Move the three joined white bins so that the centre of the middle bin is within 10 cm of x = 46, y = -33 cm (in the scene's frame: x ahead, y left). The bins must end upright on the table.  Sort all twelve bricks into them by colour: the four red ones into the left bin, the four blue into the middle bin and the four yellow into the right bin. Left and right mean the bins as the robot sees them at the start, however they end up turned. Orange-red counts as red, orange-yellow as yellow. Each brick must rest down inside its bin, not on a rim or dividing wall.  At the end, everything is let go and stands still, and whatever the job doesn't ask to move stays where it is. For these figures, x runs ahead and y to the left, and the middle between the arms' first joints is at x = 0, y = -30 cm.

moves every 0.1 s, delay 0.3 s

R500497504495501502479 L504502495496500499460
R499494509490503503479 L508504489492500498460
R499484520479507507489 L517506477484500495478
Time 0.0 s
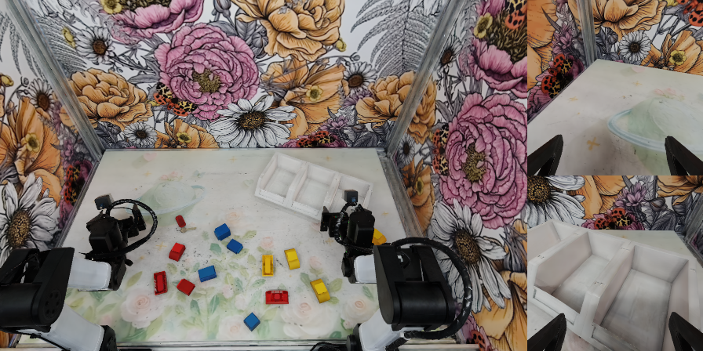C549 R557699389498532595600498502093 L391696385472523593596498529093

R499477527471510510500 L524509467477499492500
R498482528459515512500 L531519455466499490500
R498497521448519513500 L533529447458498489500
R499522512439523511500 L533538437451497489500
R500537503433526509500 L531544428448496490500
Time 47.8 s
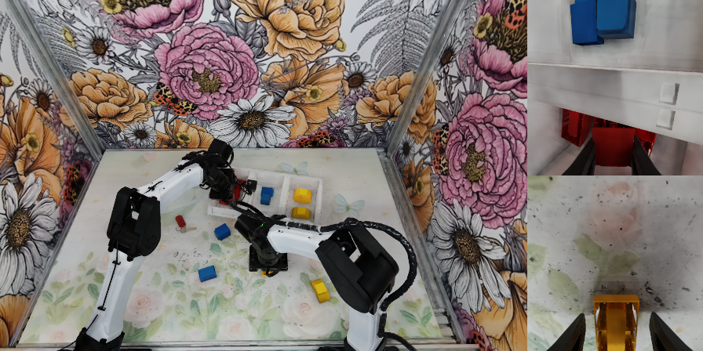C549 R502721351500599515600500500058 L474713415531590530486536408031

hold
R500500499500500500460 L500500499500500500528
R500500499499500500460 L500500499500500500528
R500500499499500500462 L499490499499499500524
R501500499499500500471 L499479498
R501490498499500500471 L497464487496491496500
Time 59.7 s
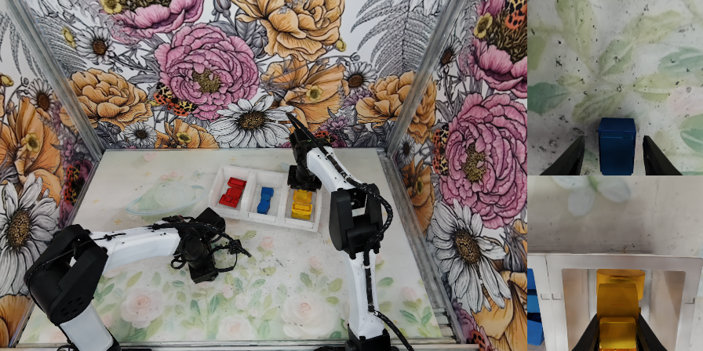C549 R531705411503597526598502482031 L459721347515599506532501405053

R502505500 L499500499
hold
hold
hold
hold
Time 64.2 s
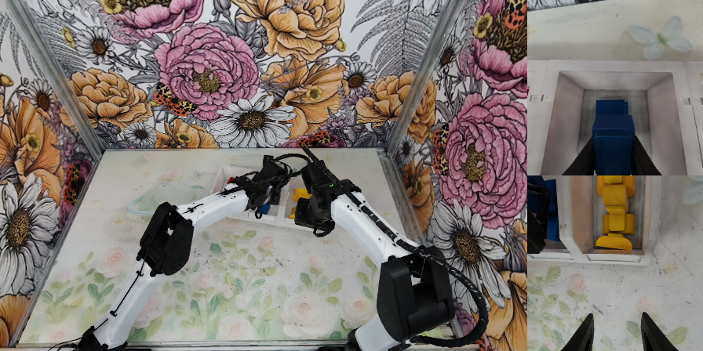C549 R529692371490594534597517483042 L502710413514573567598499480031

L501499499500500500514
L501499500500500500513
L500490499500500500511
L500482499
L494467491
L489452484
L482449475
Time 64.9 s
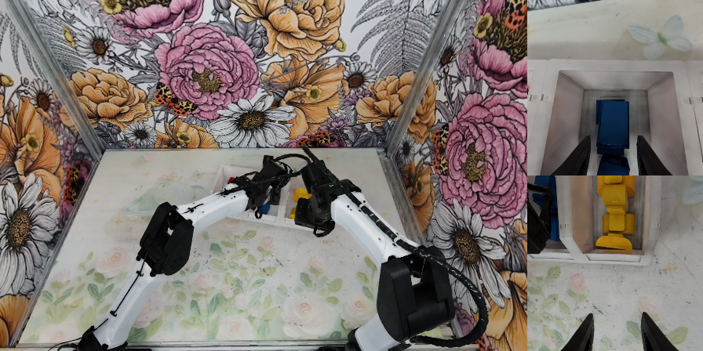C549 R529692371490594534597517483042 L502710413513574566598500480042

L479444471502500497500
L486451480504500496500
L495463491504500496500
L501477498503500497500
L502485498
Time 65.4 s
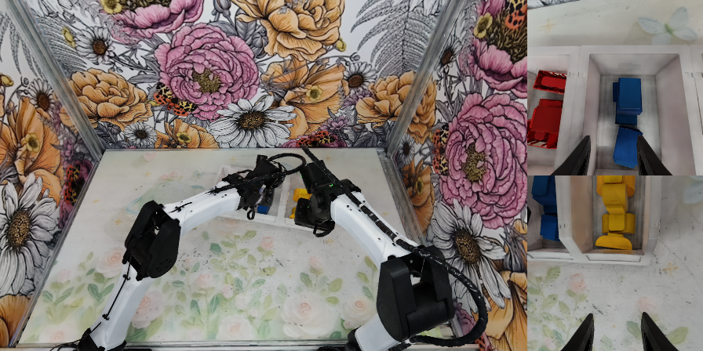C549 R529692371490594534597517483042 L495700405511576564598501481042

L502485498
L502485498
L501486498
L502486498
L502486498
L502487499
L501491500
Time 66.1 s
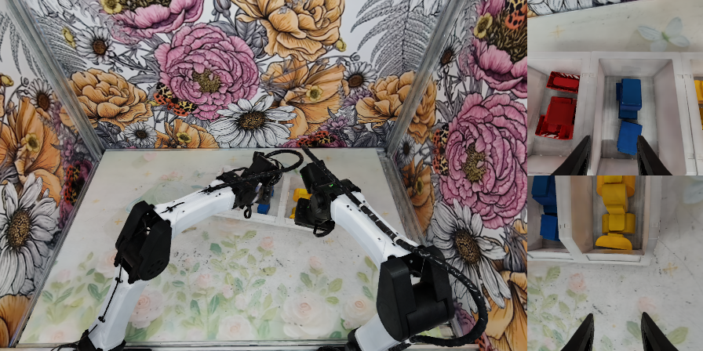C549 R529692371490594534597517483042 L494698405512575565598501481042

L500496501
hold
hold
hold
hold
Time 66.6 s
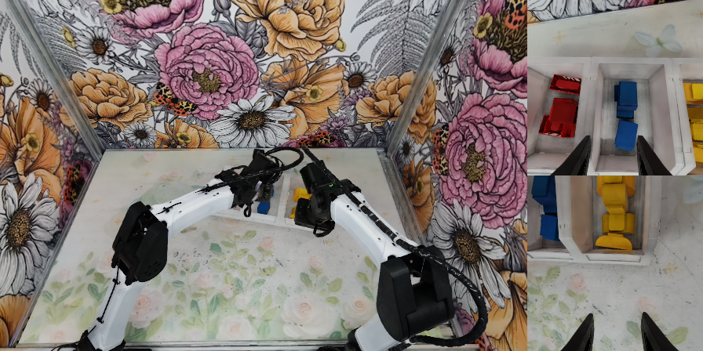C549 R529692371490594534597517483042 L495694404513574566598499481042

hold
hold
hold
hold
hold
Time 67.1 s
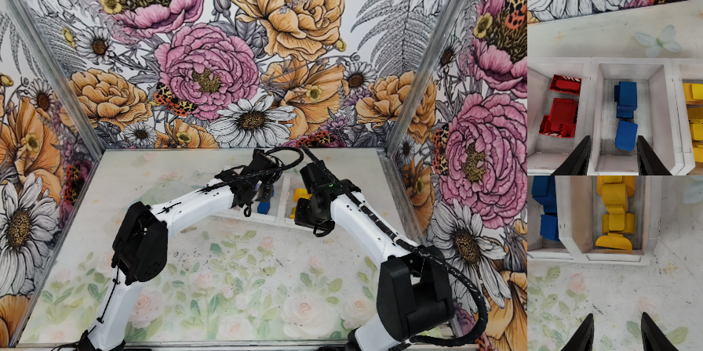C549 R529692371490594534597517483042 L495694404514574566598499481042

hold
hold
hold
hold
hold
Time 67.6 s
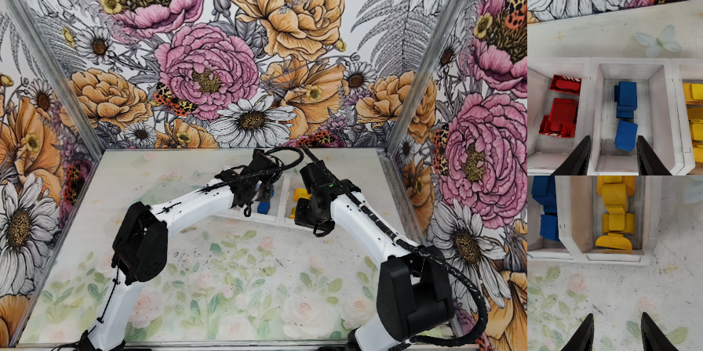C549 R529692371490594534597517483042 L495694404514574566598499481042

done
